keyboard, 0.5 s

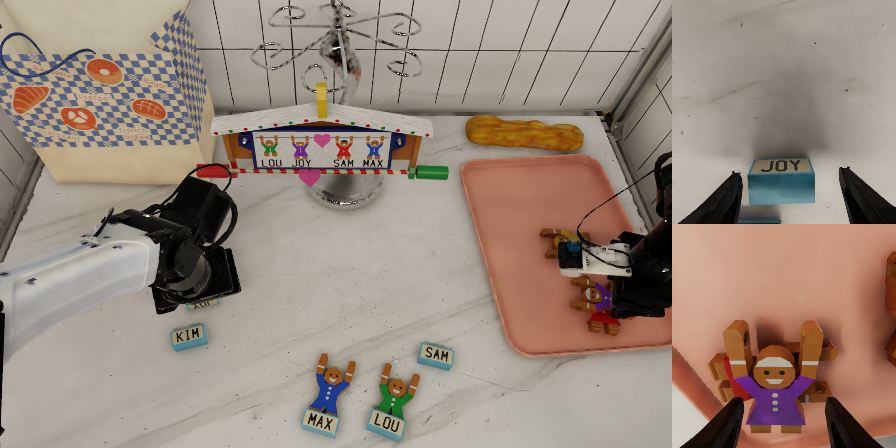R 432 674 326, 0 100 1, 27 -1 96, 61. L -198 681 336, -7 96 28, 96 -1 28, 70. Camera 714, 1 83 56, 100 -1 0

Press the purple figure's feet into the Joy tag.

R> d1 f1 s1 x1 L> a1 s1
